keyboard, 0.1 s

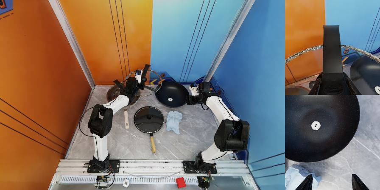R 354 709 555, -11 83 55, 99 4 14, 56. L -11 609 696, 41 14 90, 91 0 -41, 37. Camera 885, -1 75 66, 100 1 0

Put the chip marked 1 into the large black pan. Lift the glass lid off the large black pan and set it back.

R> d10 r8 s12 i4 q1 j1 L> d23 f5 w2 k1 e2 x37
